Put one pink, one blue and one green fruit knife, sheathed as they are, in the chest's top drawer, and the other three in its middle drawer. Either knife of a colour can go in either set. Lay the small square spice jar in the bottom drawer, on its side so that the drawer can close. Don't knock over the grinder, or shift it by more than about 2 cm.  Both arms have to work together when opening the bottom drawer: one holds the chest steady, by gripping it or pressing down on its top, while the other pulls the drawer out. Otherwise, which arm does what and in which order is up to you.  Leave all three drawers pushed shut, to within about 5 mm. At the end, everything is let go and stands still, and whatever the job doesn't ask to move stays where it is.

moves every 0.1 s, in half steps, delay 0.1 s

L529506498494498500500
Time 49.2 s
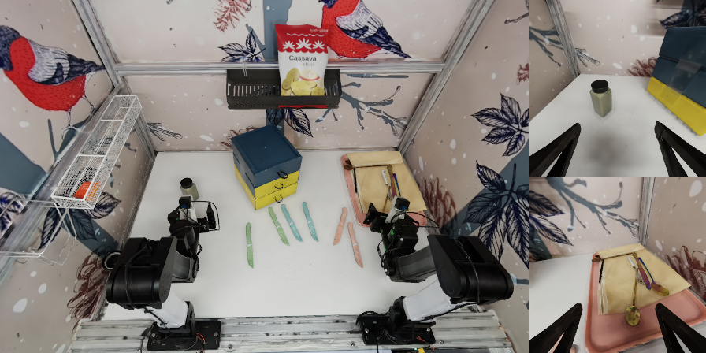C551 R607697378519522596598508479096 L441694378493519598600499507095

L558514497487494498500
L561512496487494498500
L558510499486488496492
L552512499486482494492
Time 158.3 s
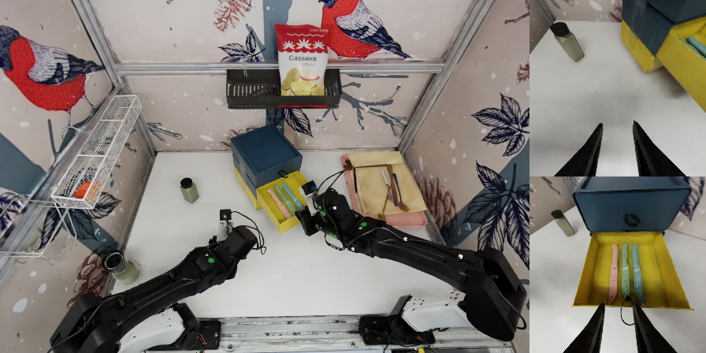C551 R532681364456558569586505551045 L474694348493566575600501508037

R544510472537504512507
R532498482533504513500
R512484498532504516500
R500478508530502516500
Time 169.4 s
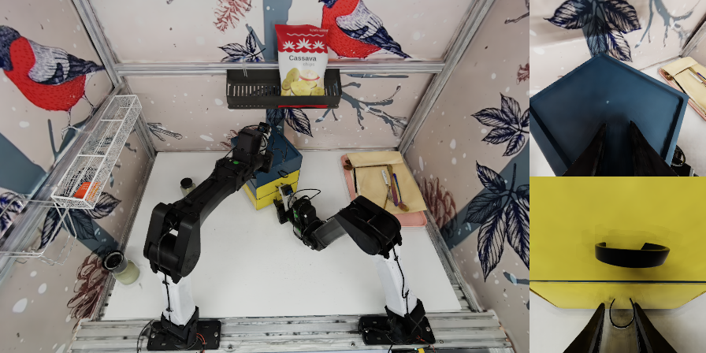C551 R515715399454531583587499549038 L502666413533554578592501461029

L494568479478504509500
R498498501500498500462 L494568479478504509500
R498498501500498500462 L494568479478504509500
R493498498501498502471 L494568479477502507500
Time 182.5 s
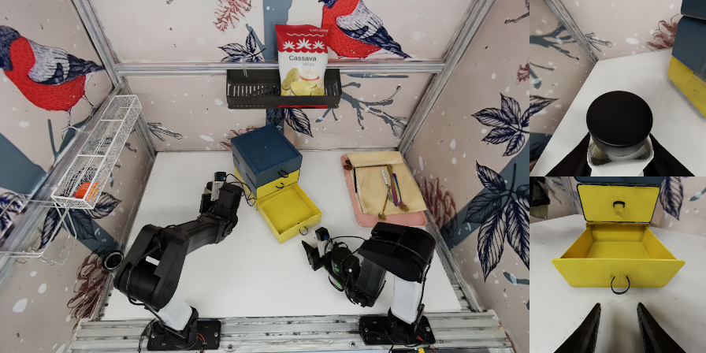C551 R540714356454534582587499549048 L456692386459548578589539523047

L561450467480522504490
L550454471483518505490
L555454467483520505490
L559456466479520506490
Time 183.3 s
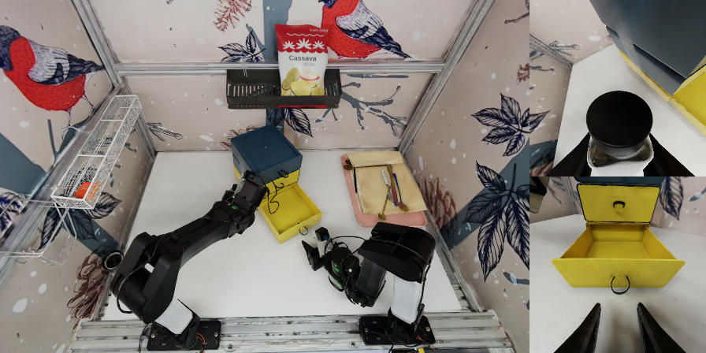C551 R540714356454534582587499549048 L477686379476565572589545490047

L557480475477520507490
L560486476474522510490
L549486481478518509490
L557486483477522507490
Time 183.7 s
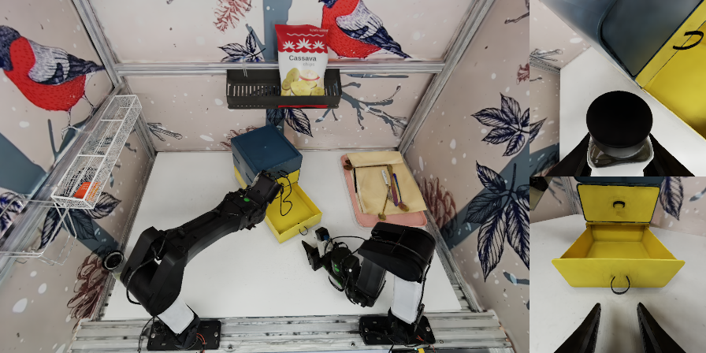C551 R540714356454534582587499549048 L489685376483573566585545472047

L559488482473524508490
L547488488479520508490
L555492488477524507490
L557498487472526511490
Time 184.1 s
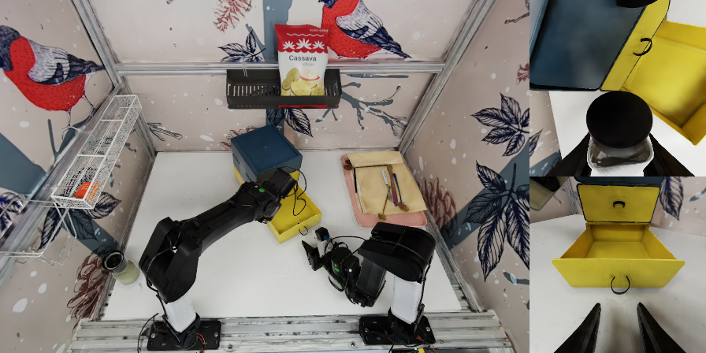C551 R540714356454534582587499549048 L498686375488581558579543457047

L546492493479520508490
L553498495477524507490
L553504495472526511490
L542498500478522509490
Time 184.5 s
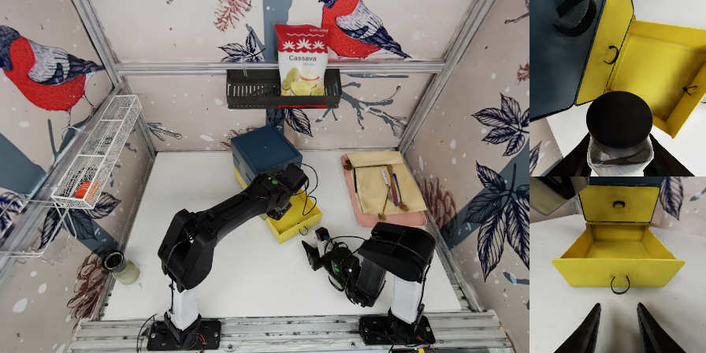C551 R540714356454534582587499549048 L508688377492588548572538442047

L542504500479522506490
L529506493478522509490
L534502500479520508490
L527500500483518507490
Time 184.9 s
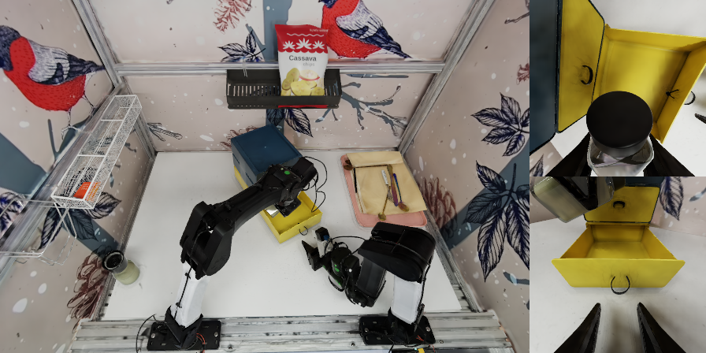C551 R540714356454534582587499549048 L517691379495592539564533430047

L515500495485514506490
L508498493487512506490
L507494496489510505490
L505492496491508505490
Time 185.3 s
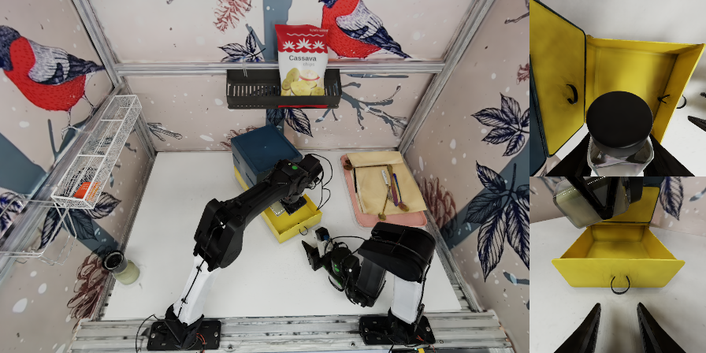C551 R540714356454534582587499549048 L521694380496595532558528423047

L503492497491506505490
L501492498493506504490
L502494499493506504490
L497492497493504506490
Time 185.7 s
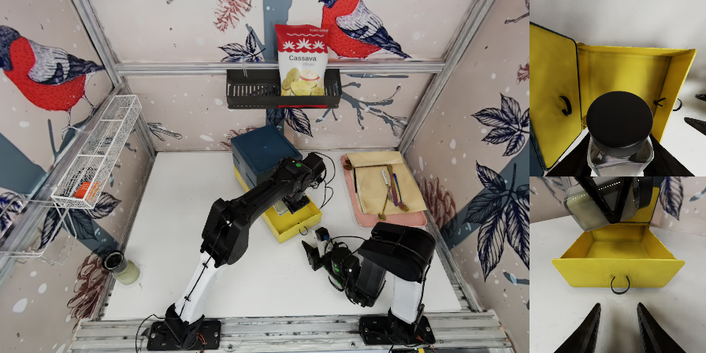C551 R540714356454534582587499549048 L523695381497596529554526420047

L494488495495502504490
L489486493
L487484491
L489482493
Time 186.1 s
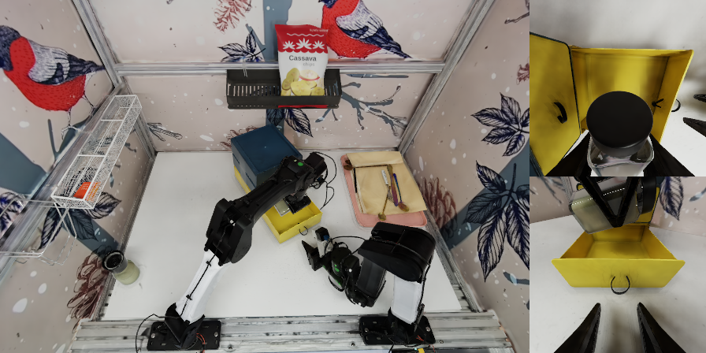C551 R540714356454534582587499549048 L524696381497596527553524419047

L490482495
L491482497
L494482500
L496486501
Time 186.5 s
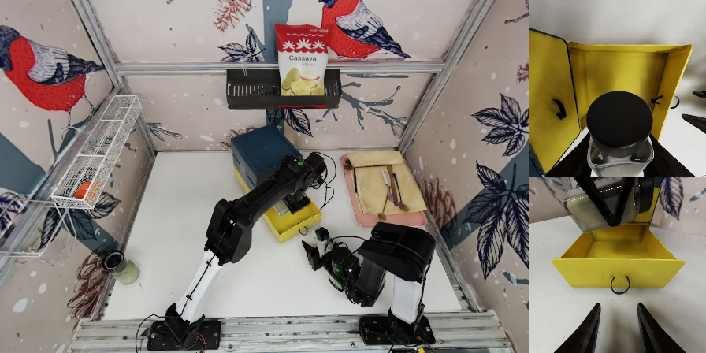C551 R540714356454534582587499549048 L523696380496597525552524418047

L498486501
L499488502
L499490502
L499490502
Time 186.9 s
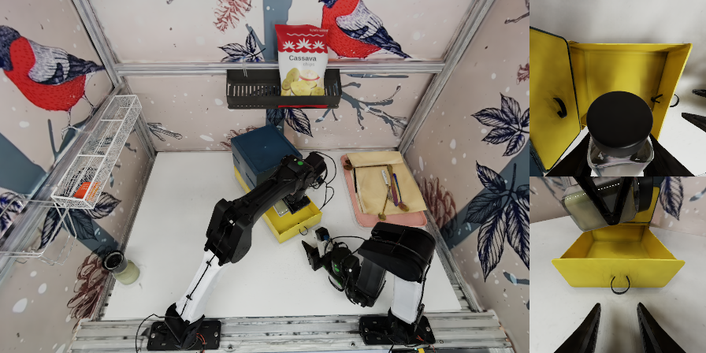C551 R540714356454534582587499549048 L523695380495597525552524418047

L499490502
L501490502
L500492500
L500492500
L500494500
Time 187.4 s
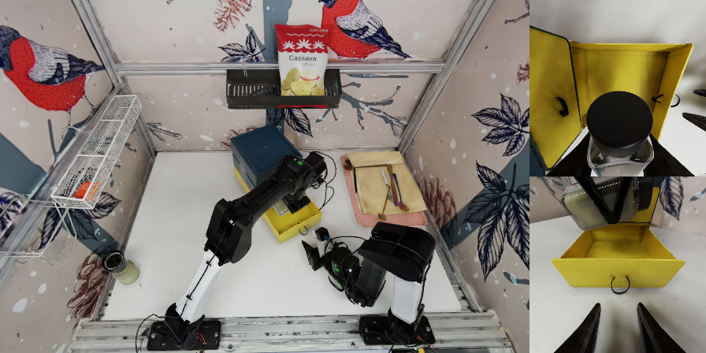C551 R540714356454534582587499549048 L523694380495596526552525418047

hold
hold
hold
hold
